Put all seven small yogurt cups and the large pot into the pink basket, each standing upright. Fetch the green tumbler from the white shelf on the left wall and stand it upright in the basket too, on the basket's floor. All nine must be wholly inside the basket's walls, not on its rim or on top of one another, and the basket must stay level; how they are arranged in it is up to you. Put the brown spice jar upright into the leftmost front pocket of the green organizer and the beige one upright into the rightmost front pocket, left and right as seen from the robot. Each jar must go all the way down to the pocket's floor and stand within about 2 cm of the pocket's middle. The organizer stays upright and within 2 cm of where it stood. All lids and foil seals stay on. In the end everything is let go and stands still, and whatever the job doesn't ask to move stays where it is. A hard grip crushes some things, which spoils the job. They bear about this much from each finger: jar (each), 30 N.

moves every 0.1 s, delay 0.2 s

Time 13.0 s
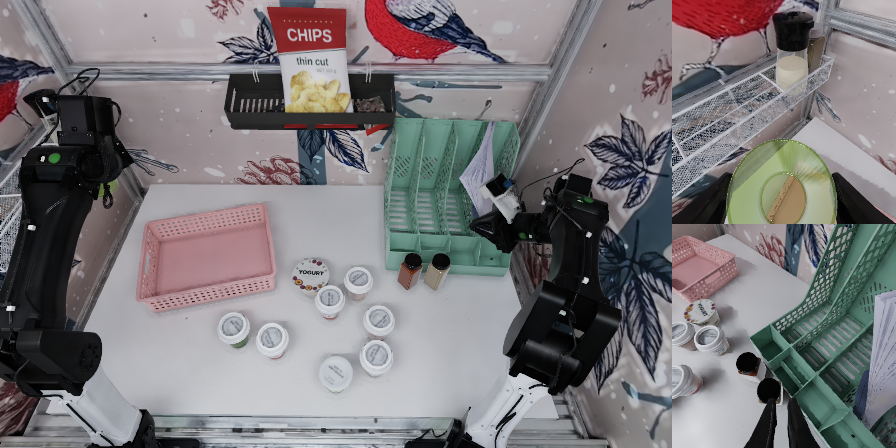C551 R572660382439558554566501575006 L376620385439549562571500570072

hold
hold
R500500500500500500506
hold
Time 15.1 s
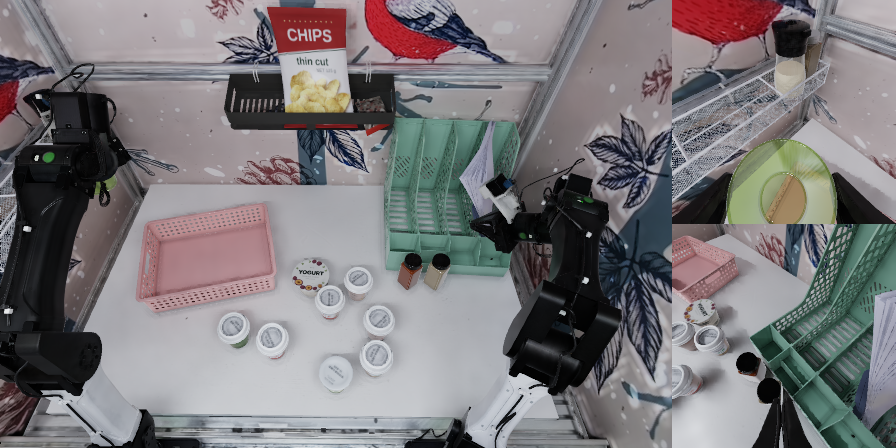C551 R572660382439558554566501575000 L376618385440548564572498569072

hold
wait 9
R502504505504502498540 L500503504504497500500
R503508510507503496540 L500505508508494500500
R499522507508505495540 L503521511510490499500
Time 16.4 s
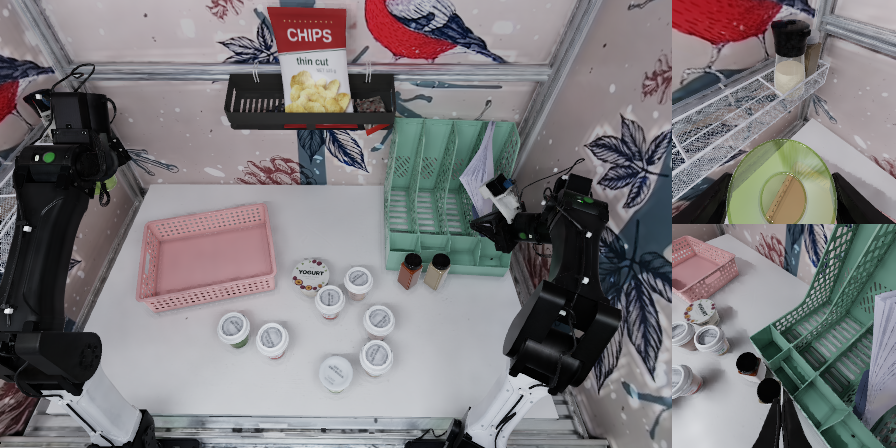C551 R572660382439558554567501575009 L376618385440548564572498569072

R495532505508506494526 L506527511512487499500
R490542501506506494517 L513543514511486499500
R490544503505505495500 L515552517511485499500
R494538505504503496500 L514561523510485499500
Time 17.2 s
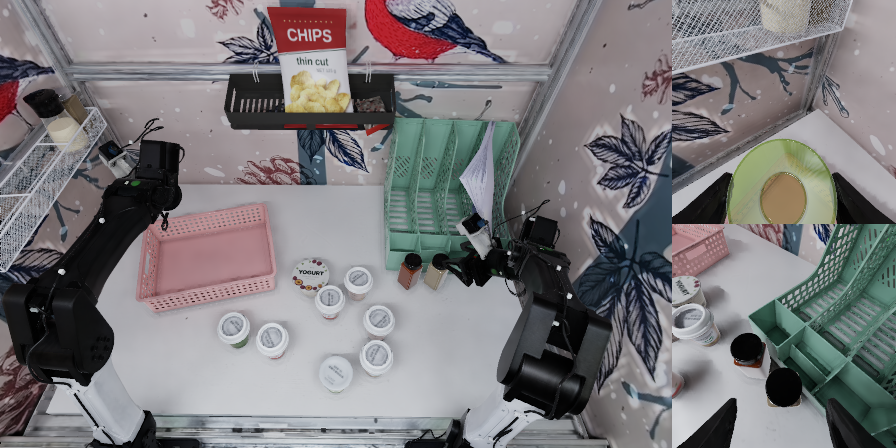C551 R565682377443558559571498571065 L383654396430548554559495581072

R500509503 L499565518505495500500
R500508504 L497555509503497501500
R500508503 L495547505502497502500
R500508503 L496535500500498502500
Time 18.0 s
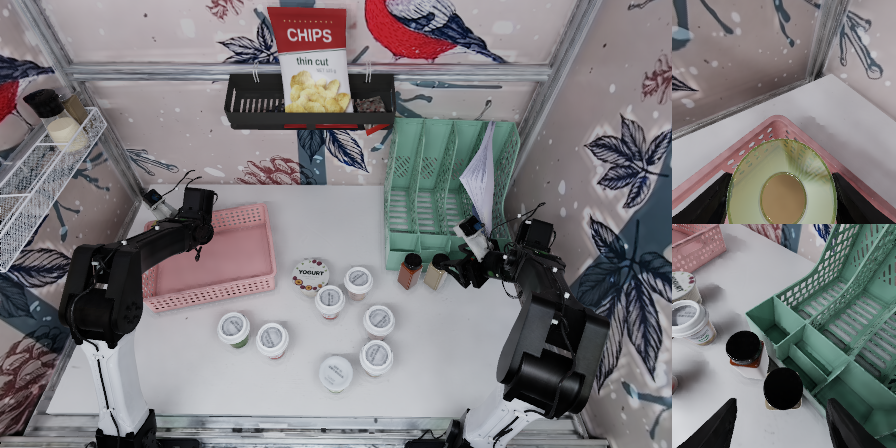C551 R565684377444558559571497570065 L384692402429550549555496583072

L496504497498498502500
L496503497499498502500
L496503497499498502500
L496503497498498502500
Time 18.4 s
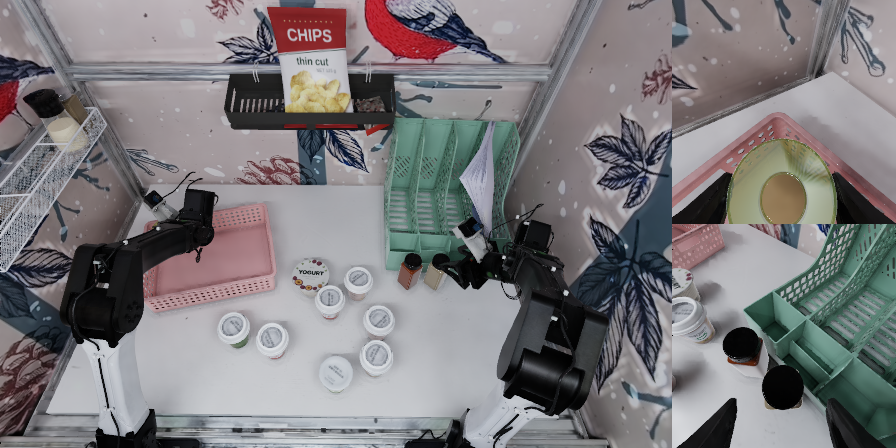C551 R565686377444559559571498570065 L384693402429550549555496583072

L497504497498498502500
L498503498
hold
hold
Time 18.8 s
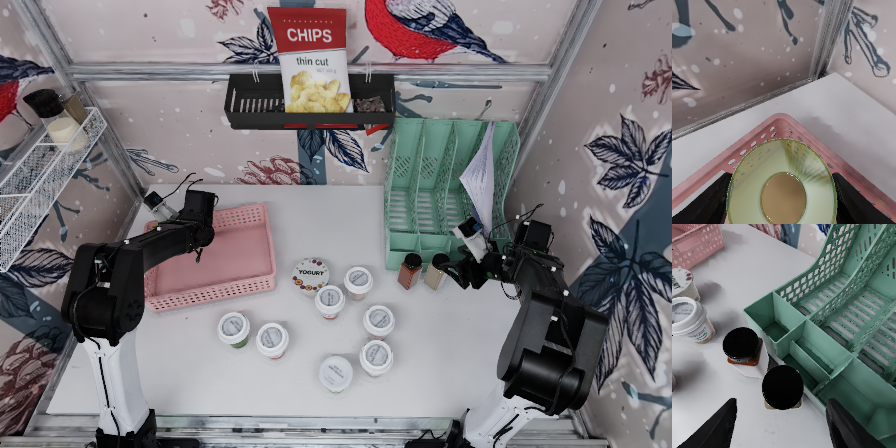C551 R565686377444559559571498570065 L383694402427549548554498584072

hold
hold
L501498501
L501498501
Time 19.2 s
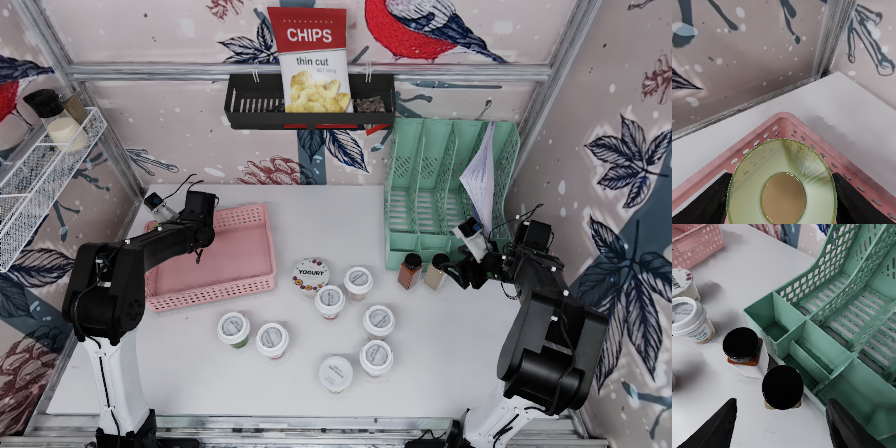C551 R565686377444559559571498570065 L383694401427549547553499585072

L501498501
L501497501
L501497502
L501497501
L501498501
hold
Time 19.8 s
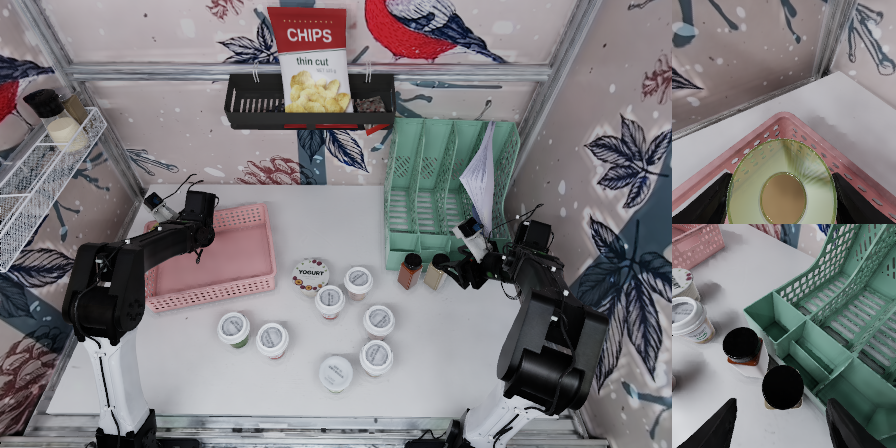C551 R565686377444559559571498570065 L383694401427549547553499585072

hold
R498504508502500499500 L496503505501501500500
R496508516505501498500 L492506511503501500500
R493518517504501499500 L488513512
R492527515 L487521511
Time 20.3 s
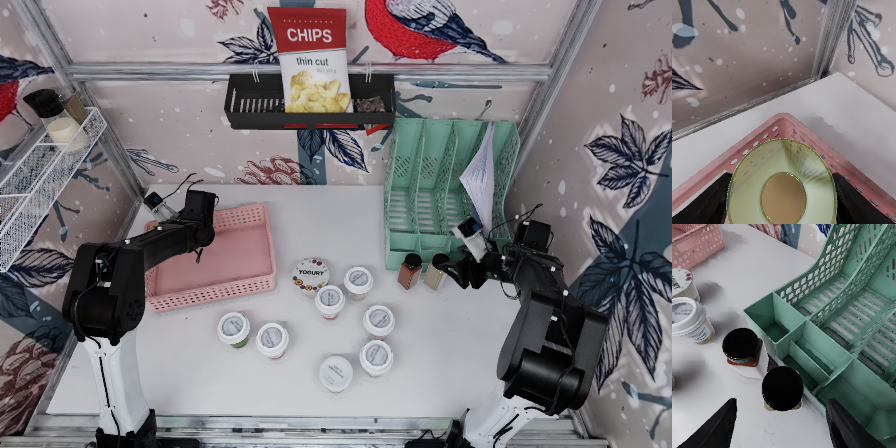C551 R564686378444558559571497570065 L383694402427549547553498585072

R496527509499502500500 L491523507499501499500
R498522504497501500500 L497522502497502499500
R502511504 L501517501497502499500
R503506503 L502512501498502499500
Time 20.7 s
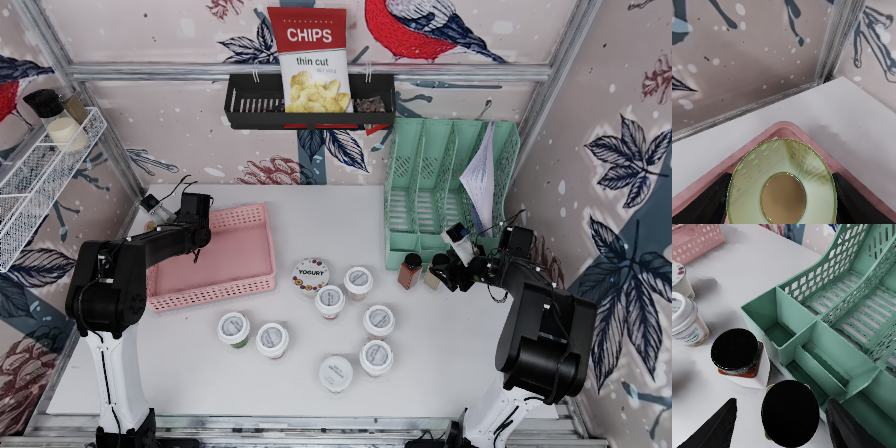C551 R560694380443558558570498571065 L379698404425547546551497586072

R503503503 L502510501499502499500
R503503503 L502509501499502499500
R503503503 L502509501499502499500
R503503503 L502509500498502499500
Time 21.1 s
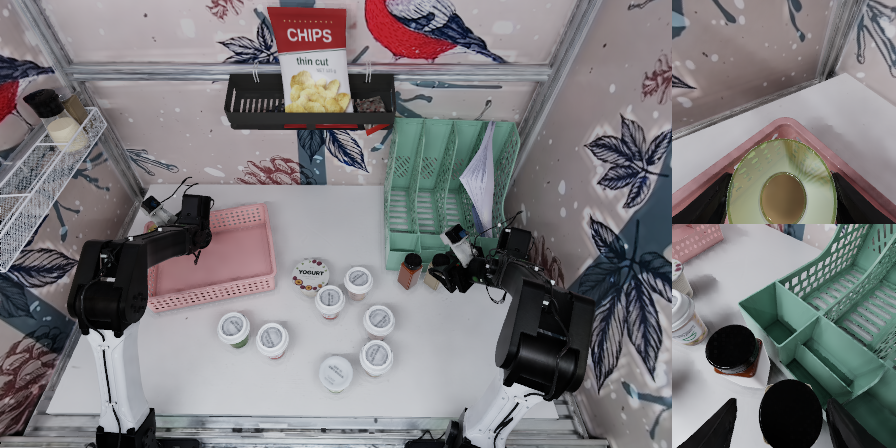C551 R560695380443558558570499571065 L379699404425548546551498586072

R502502502 L502509500498502499500
R502501502 L501508499498502499500
R501499502 L501506499
R501499502 L501503500
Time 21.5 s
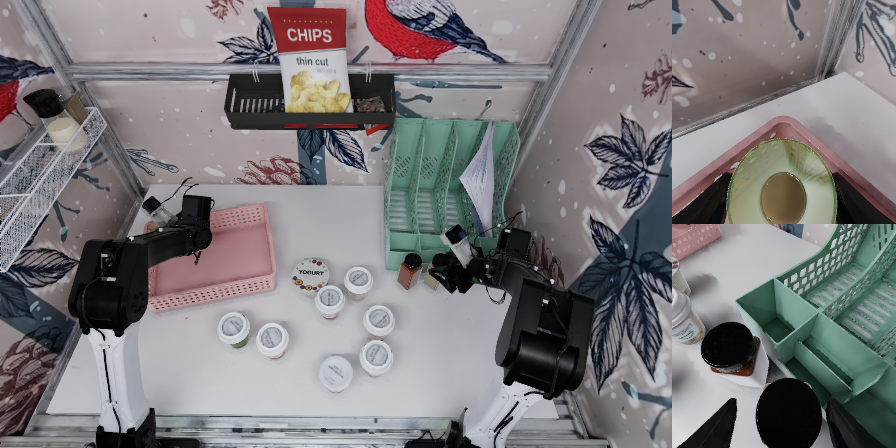C551 R561696381443559558571499571065 L379700404426548547552498585072

hold
hold
R500498501
R500498501
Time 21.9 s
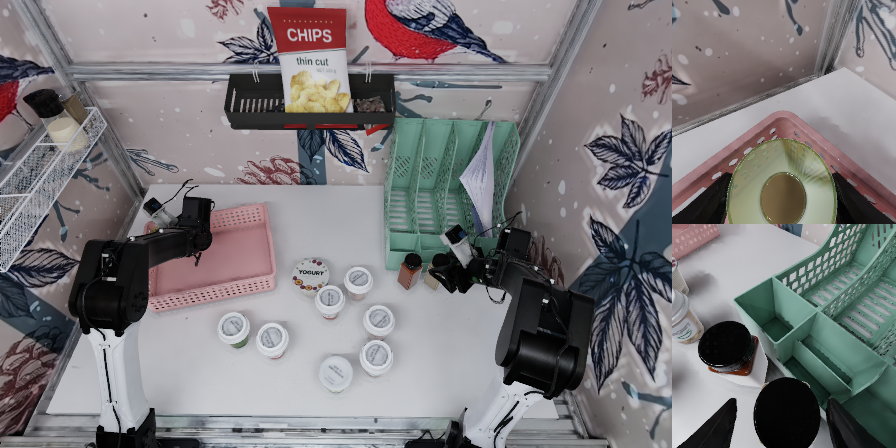C551 R561696381444559558571498571065 L379701404426549547553498585072

R500498501
R500498501
R500498501
R500498501
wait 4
R500500500501500500495 L500500500500500500514
R500500500500500500495 L500500500500500499509
R500500500500500500493 L500500500500500500505
R500500499500500500493
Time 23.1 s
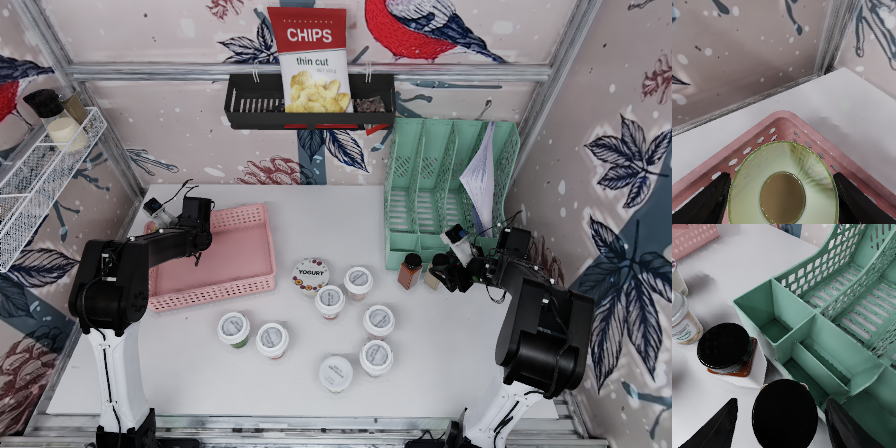C551 R561696381444559558571498570062 L379701404427549547553498585079

R500500499500500500493
R500500499500500500493
R500500499500500500493
R500500499500500500493
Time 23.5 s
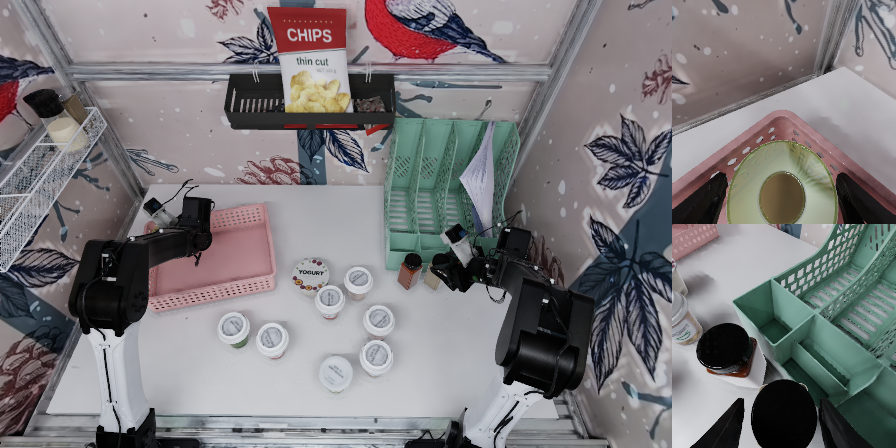C551 R561696381444559558571498570052 L379701404427549547553498585082

R500500499500500500493
R500500499500500500493
R500500499500500500493
R500500499500500500493
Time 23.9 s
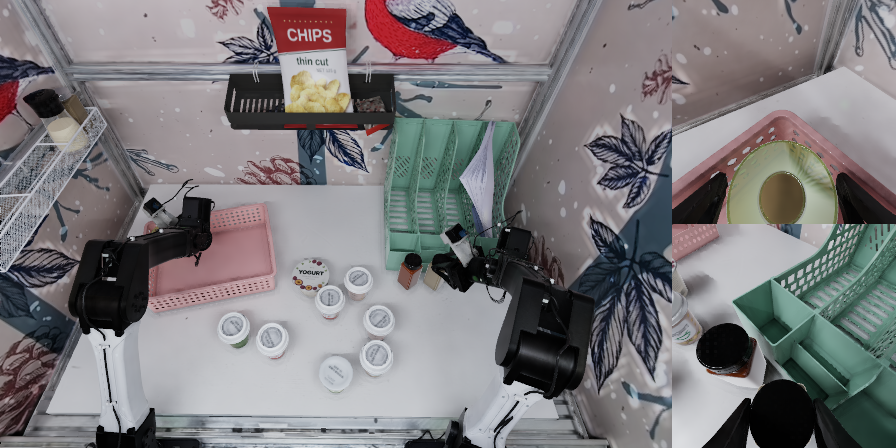C551 R561696381444559558571498570043 L379701404427549547553498585082

R499500499500500500495
R500500499500500500495
R500500499500500500506
hold
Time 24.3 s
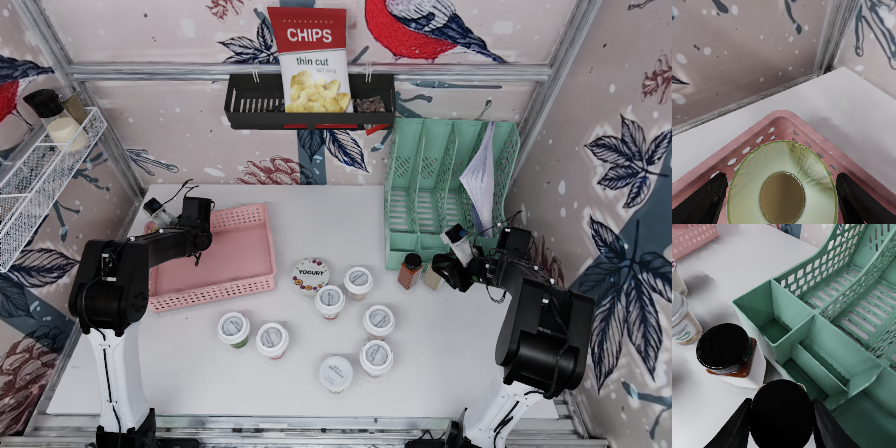C551 R561696381444559558571498570042 L379701404427549547553498585082

L500495495498500500500
L502491491495499500500
L506477488495499500500
L510461487496499500500
L519451487499502499500
L529445487500505498500
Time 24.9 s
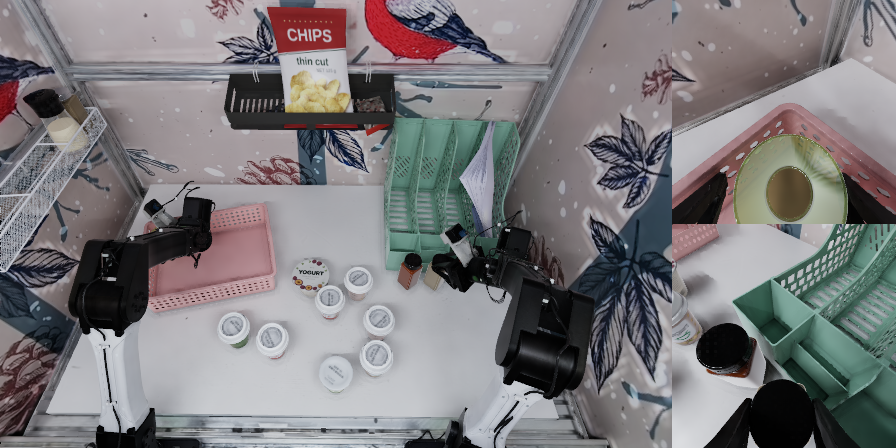C551 R561696381444559558571498570042 L379702401426552543553504585082

R500495498498504501500 L544457482498510495500
R501490497496508501500 L553471478494513493500
R503476496494514501500 L566485470489517491500
R504462496494518501500 L573494462486519490500
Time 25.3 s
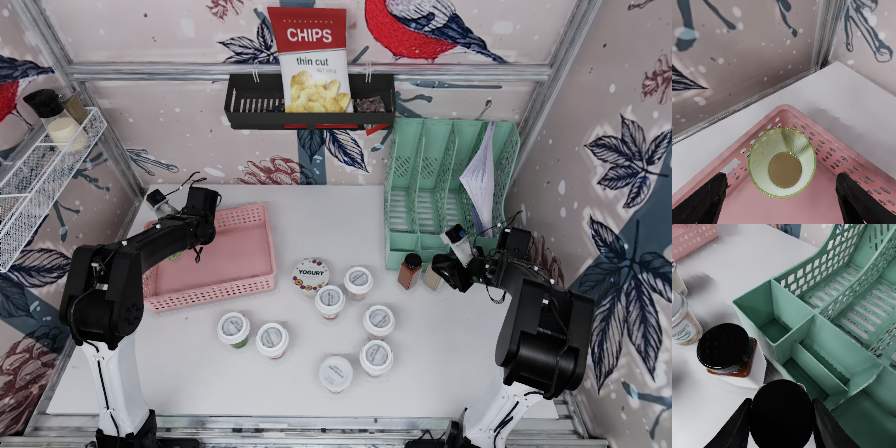C551 R561696381445559559572498569042 L388691398430554546558505581082

R504441498496521501500 L578497457484521490500
R504428498498524501500 L578497456484521490500
R511425504500525500500 L577495456484521489500
R518425510503525499500 L576495456484520489500
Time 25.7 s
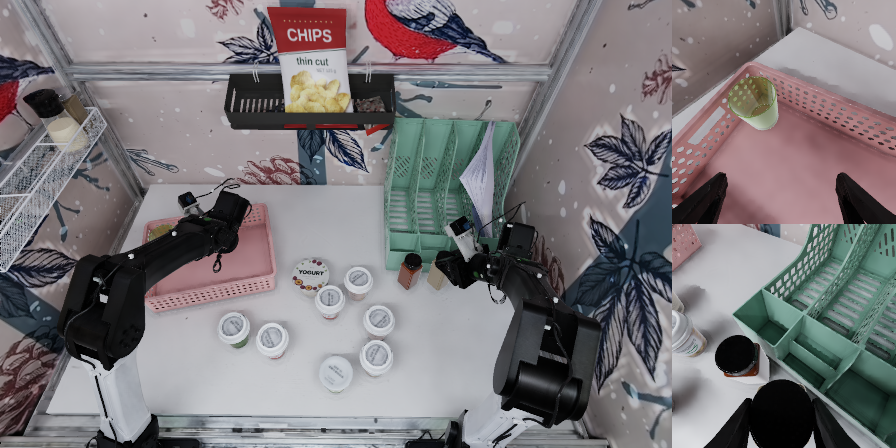C551 R562686378455563563582502557042 L412689390445565552574509566082

R532436517504525498500 L576492458484520489500
R540447520505525498500 L577488460485520488500
R556460526505526498500 L577488460485520489500
R570469531506527498500 L576492458484520489500
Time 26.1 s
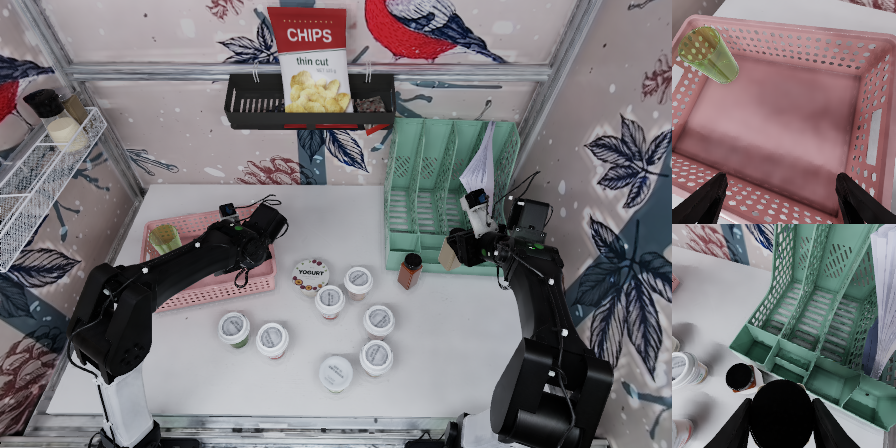C551 R566666381471563572593500537042 L437689379463577552588512545082

R578480535506528498500 L576498457482521491500
R578488536507527497500 L575504457481521492500
R563495533508520496500 L573505460482521493500
R552496531510515495500 L570503463484520492500
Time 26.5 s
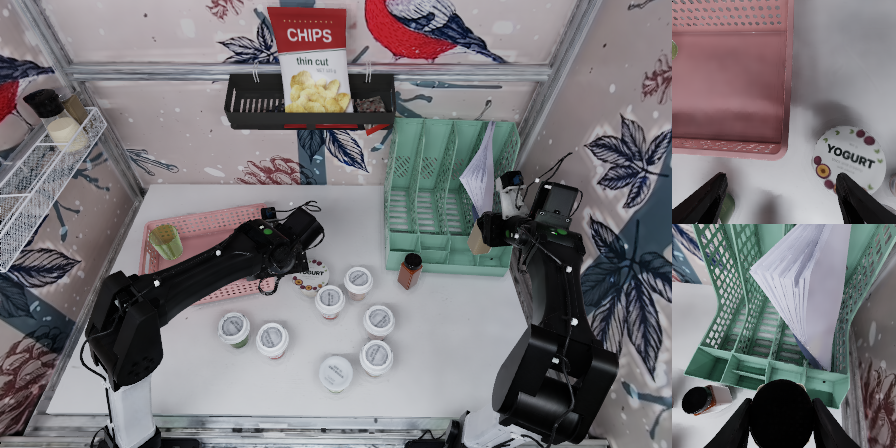C551 R585661387491563577599500512042 L463685370484586549597505523082

R536498525510508495500 L559506472487518492500
R526500521509504496500 L549511479490515493500
R517499515508502496500 L531519486493510496500
R512502511506502498500 L521523491496505498500
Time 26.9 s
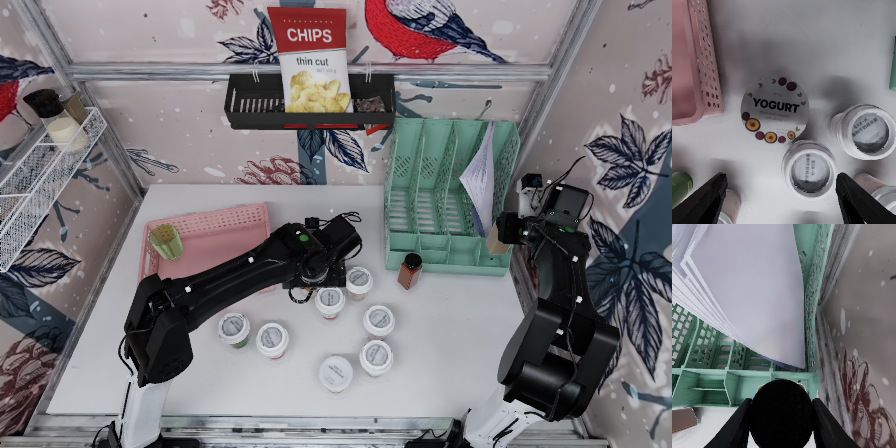C551 R598668392502564577600499498042 L485687362500592540600498504081

R509499510505501498500 L512518492497503499500
R509494511506501498500 L505515492497502501500
R509490512506501497500 L502510492497502501500
R509489512506501497500 L502507492497502501500
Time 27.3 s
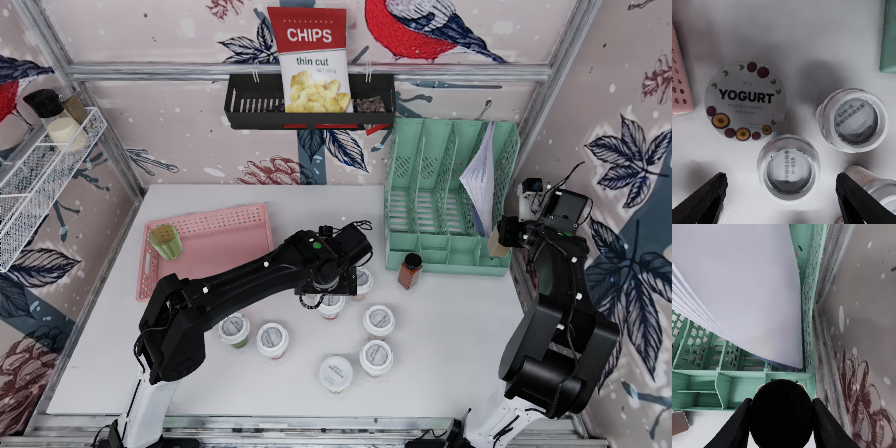C551 R600671392503564577600499497042 L491692361503593537600497499081

R509490511506501497500 L502506492497502500500
R509490511506501497500 L502505492498502500500
R508490510506501497500 L502505492498502500500
R507490508505501498500 L501504492498502501500
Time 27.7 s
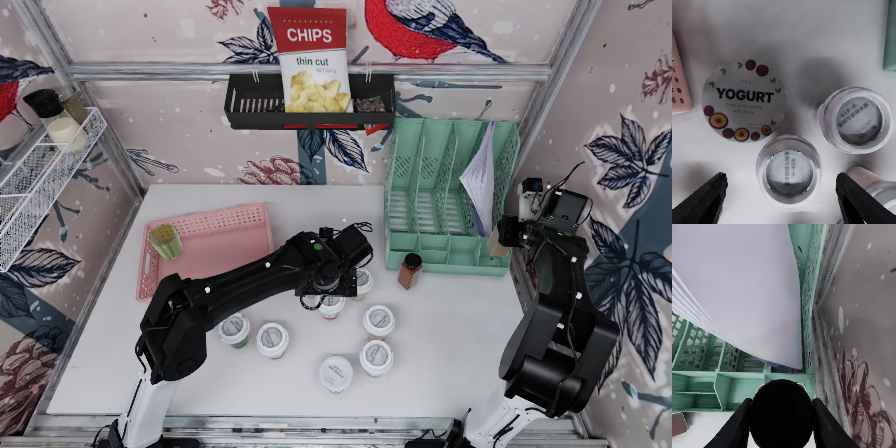C551 R600671393503563577600499497042 L491693361503593537600497499081

R505491506504501498500 L502501493
R503493504 L502500495
R501494503 L500500497
R501496501 L498500499
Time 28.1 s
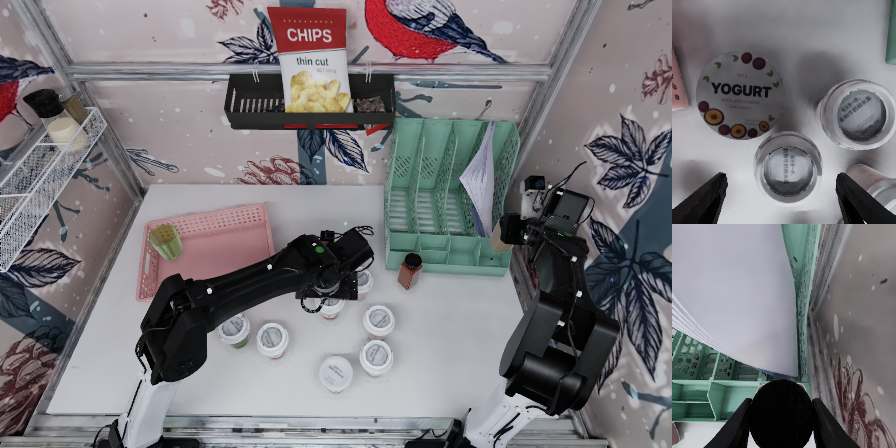C551 R601670394505560580600497496042 L491695359503593536600498498081

R501497501 L498499499
L498499499
L498499499
hold
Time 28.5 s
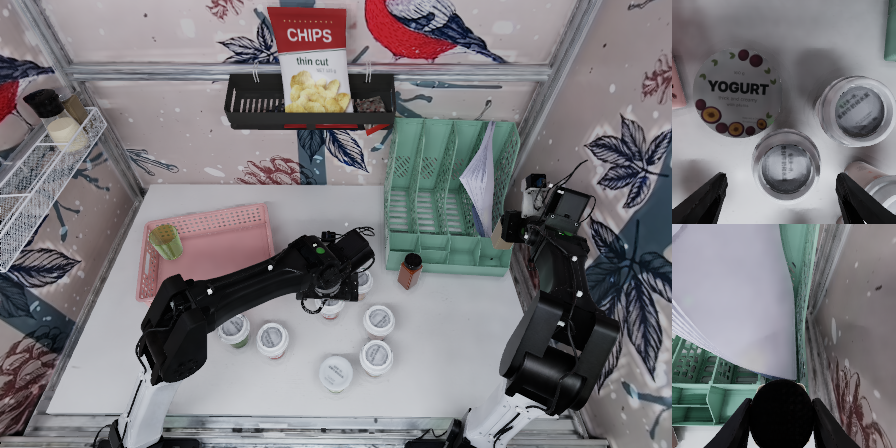C551 R602668395505559580600497496042 L492695359503594535600498497081

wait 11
R502504502502500499500 L506503502501500498500
R504507505504499498500 L511508504502499497500
R504520506505499498500 L512515505502500497500
R503534505504499498500 L512523504502500497500
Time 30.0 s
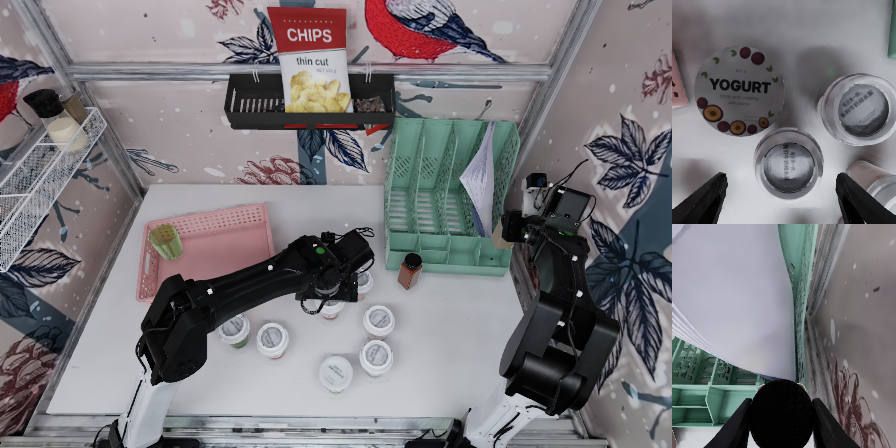C551 R602668395506559581600496496042 L491695359503594535600498497081

R501546501 L507528502
R500547501 L504530501500499500500
R500540500502499499500 L503524500499499500500
R500533500 L503520500499499500500
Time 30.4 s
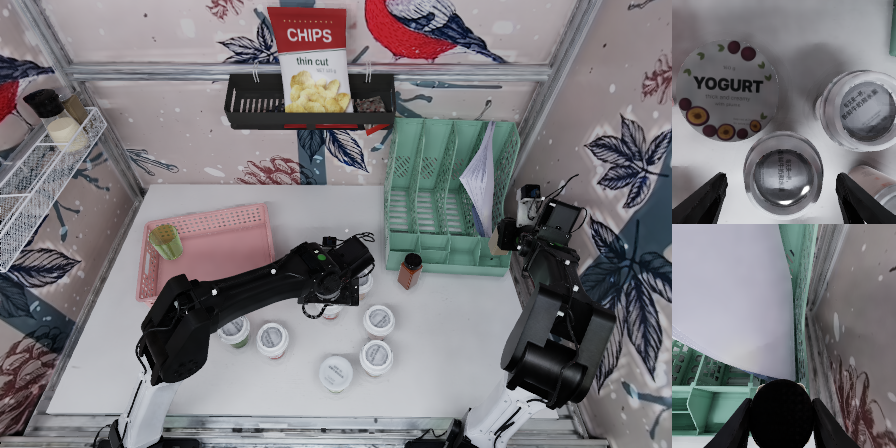C551 R603679396506559581600496496042 L492700358504593536600497497081

R500526500503499499500 L502517500
R499523499502499499500 L503514500
R499518498501499500500 L504511501
R498515496500499500500 L504511501
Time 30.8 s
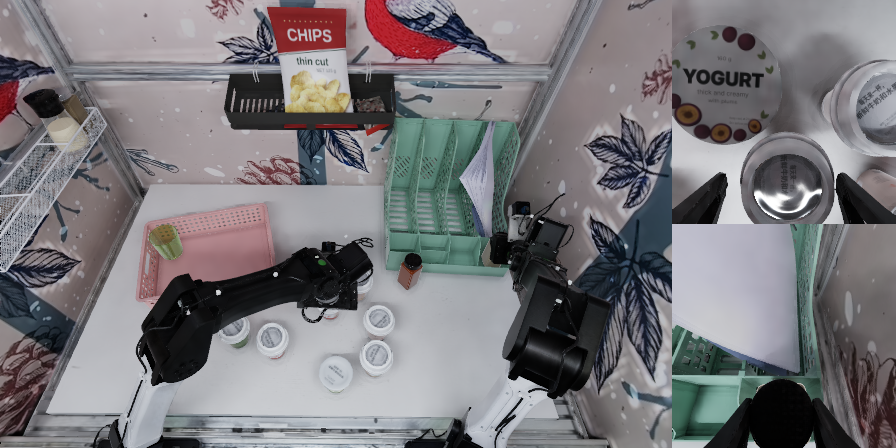C551 R603691395506559580600497496042 L492703358504593535600497497081

R498511496 L504511501
R498508496 L503511501
R498507496 L503509500
R498507496 L502506500
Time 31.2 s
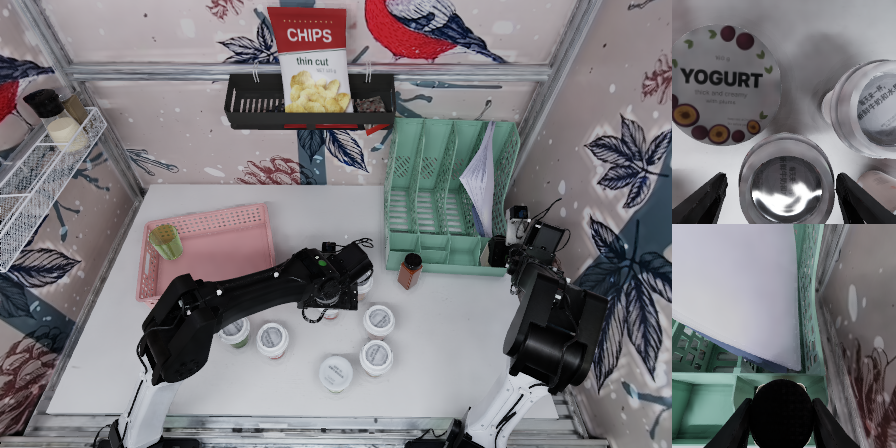C551 R603694396506560580600497496042 L492704358504593535600497497081

R498508495 L502502500
R498508495
R498506496
R498502499
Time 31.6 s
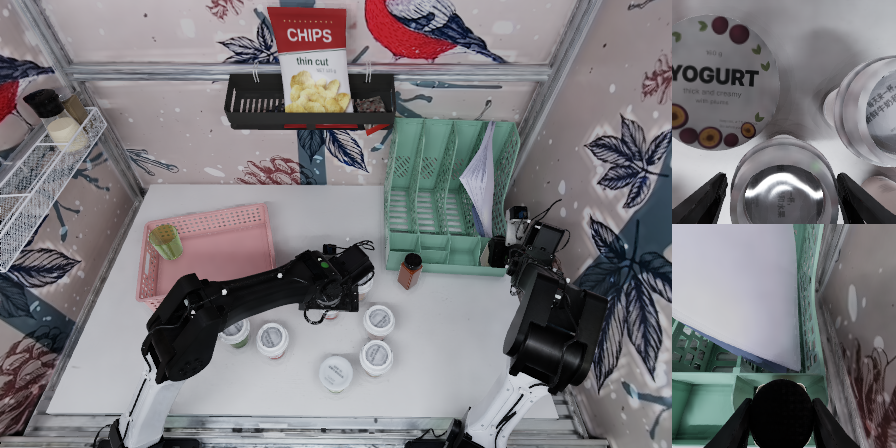C551 R603694395506560580600497496042 L492706358503594535600498498081

R498501500
R498501499
R498501499
R498501499
